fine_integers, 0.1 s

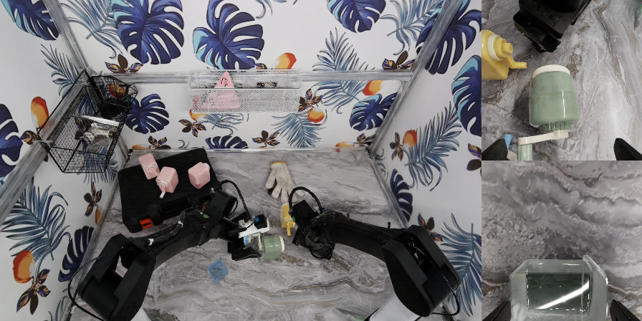R 279 -200 20, 23 -18 -96, -50 -86 5, 80. L 259 2 105, 0 -75 -66, -100 -1 1, 86. Camera -96 56 872, 67 -1 -74, -2 -100 0
27898,-20030,1955,28953,-7674,4083,7960,25902,160,10496,17243,-17015,7668,8591

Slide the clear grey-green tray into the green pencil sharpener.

27948,-19913,2459,28999,-7642,4066,7961,25966,111,10485,17207,-16993,7617,8506
